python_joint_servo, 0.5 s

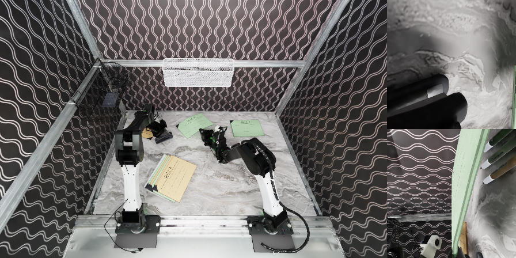R joints 32 131 66 57 -2 87, 504 5 91, 84 53 -14, -10 -11 -99, 3. L joints -1 134 110 -52 33 -30, 505 218 61, 21 -53 -82, 38 -73 57, 0. Camera -118 53 879, 63 0 -78, 0 -100 0
right.servo_j([0.550, 2.283, 1.155, 0.992, -0.027, 1.527])
right.gripper.move(0.003)
left.servo_j([-0.011, 2.333, 1.911, -0.899, 0.571, -0.532])
left.gripper.move(0.000)

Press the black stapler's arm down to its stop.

right.servo_j([0.288, 2.019, 0.941, 0.909, -0.061, 1.558])
right.gripper.move(0.000)
left.servo_j([-0.011, 2.290, 1.930, -0.890, 0.587, -0.527])
